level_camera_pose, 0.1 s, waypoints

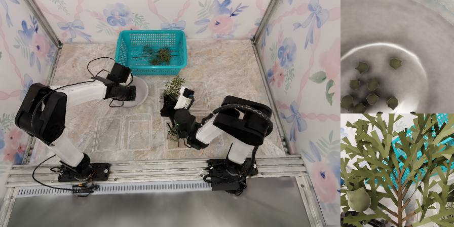R -11 702 447, -37 9 93, 74 63 23, 7. L -186 791 511, 18 88 44, 98 -14 -12, 25. Camera 838, 0 89 46, 100 0 0
R497675362463509593574563523007 L453698378518588544598486488025

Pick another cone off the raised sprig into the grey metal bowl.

R497675362463509592573564523000 L453697378519588543598485488024
